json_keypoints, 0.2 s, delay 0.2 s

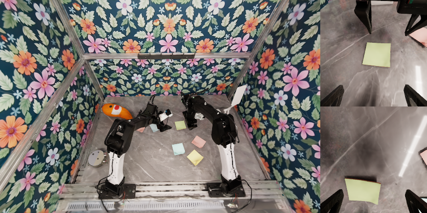R 410 -146 57, 0 0 -100, -99 -17 0, 93. L 412 2 72, 20 -79 -58, -97 -25 1, 93. Camera -122 62 893, 64 0 -77, -1 -100 -1
{"right": {"points": [410.6, -145.8, 176.8, 466.3, -136.2, 56.6, 354.6, -155.8, 56.9]}, "left": {"points": [388.4, 97.1, 141.1, 357.7, -11.7, 71.9, 466.9, 16.3, 71.3]}}

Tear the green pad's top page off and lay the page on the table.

{"right": {"points": [410.5, -146.0, 177.3, 466.5, -136.1, 57.3, 354.5, -156.0, 57.2]}, "left": {"points": [409.7, 69.3, 124.6, 368.5, -41.7, 64.4, 480.9, -24.0, 62.4]}}
